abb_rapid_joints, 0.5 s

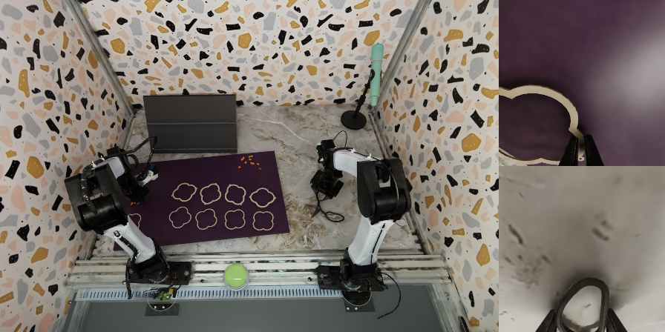R joints 10 106 62 -47 -1 44, 301 -254 15, 0 1 -100, -56 -83 0, 39. L joints 27 98 56 -45 -2 57, 257 436 31, 5 4 -100, -50 -86 -5, 5. Camera -199 -11 928, 56 4 -82, 3 -100 -2
T_ROB_R: MoveAbsJ [10.0,106.3,61.7,-46.6,-0.9,43.6], vmax, fine, tool0;
T_ROB_R: g_MoveTo 38.8;
T_ROB_L: MoveAbsJ [26.9,98.2,55.7,-45.2,-1.9,56.5], vmax, fine, tool0;
T_ROB_L: g_MoveTo 5.2;

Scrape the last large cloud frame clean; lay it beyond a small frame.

T_ROB_R: MoveAbsJ [10.0,106.3,61.7,-46.7,-0.9,43.6], vmax, fine, tool0;
T_ROB_R: g_MoveTo 0.0;
T_ROB_L: MoveAbsJ [27.3,98.5,53.7,-46.5,-1.8,56.8], vmax, fine, tool0;
T_ROB_L: g_MoveTo 0.0;
